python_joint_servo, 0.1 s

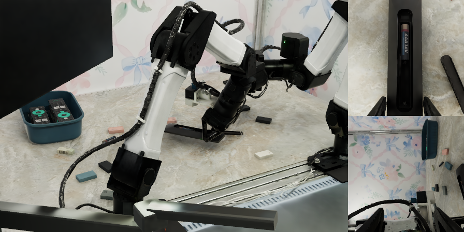R joints 9 79 17 63 -57 91, 279 -121 188, 41 91 -1, -1 0 -100, 64. L joints -67 120 88 -57 -27 -100, 220 -35 42, 42 15 -90, 51 -86 10, 44. Camera -829 658 639, 80 -44 -40, -48 -88 1
right.servo_j([0.149, 1.387, 0.297, 1.101, -1.001, 1.586])
right.gripper.move(0.064)
left.servo_j([-1.175, 2.091, 1.542, -0.988, -0.470, -1.737])
left.gripper.move(0.044)

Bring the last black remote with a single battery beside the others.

right.gripper.move(0.065)
left.servo_j([-1.181, 2.134, 1.568, -1.055, -0.518, -1.805])
left.gripper.move(0.030)
